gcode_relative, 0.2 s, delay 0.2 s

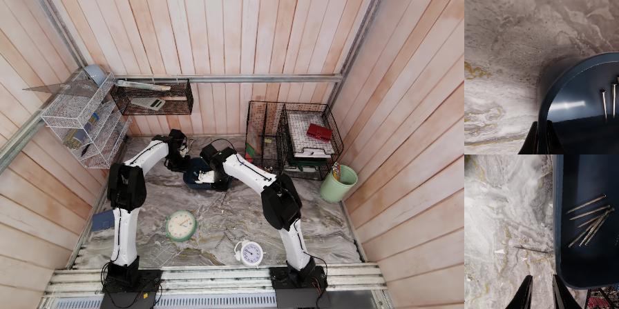R 337 -13 104, 14 10 -99, 99 -12 12, 20. L 460 161 55, 12 -19 -98, -7 -98 18, 5. Camera -119 -63 882, 63 -1 -77, -2 -100 -1

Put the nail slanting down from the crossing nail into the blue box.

T1 G91 G1 X-25.7 Y-0.9 Z-3.5 A-2.1 B1.0 C7.6 S21.1
T2 G91 G1 X0.0 Y0.0 Z0.0 A0.0 B0.0 C0.0 S0.0
